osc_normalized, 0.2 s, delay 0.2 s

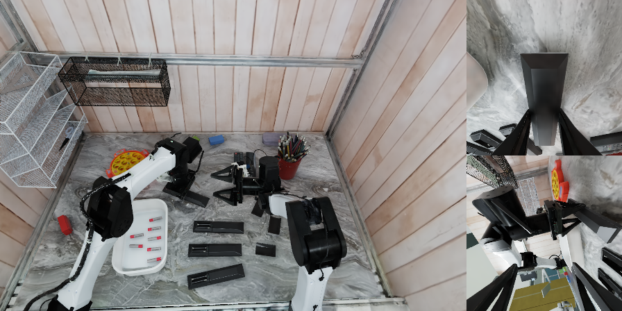R 384 -54 161, 8 99 -11, -24 -9 -97, 81. L 422 70 40, 0 -1 -100, 93 -36 1, 40. Camera -86 -97 879, 64 -1 -77, 2 -100 3

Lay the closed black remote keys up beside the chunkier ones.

[0.000, 0.000, 0.000, 0.000, 0.000, 0.000, -0.75, -0.007, -0.016, 0.064, -0.194, -0.087, -0.084, 0.40]
